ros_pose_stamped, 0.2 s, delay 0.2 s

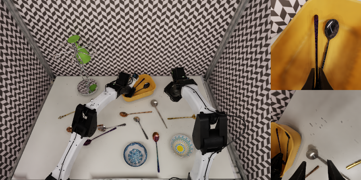R 484 -246 131, 47 8 -88, -60 -69 -39, 39. L 587 -21 42, 56 -39 -74, -63 -77 -7, 7. Camera -88 -41 889, 62 0 -78, 0 -100 0
right_pose: {position: {x: 0.4837, y: -0.2460, z: 0.1307}, orientation: {x: -0.896, y: 0.368, z: -0.208, w: 0.132}}
right_gripper: {position: 0.0392}
left_pose: {position: {x: 0.5874, y: -0.0212, z: 0.0418}, orientation: {x: 0.873, y: -0.325, z: 0.351, w: 0.090}}
left_gripper: {position: 0.0068}

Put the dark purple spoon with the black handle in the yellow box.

right_gripper: {position: 0.0403}
left_pose: {position: {x: 0.5953, y: -0.0205, z: 0.0515}, orientation: {x: 0.868, y: -0.318, z: 0.373, w: 0.083}}
left_gripper: {position: 0.0000}
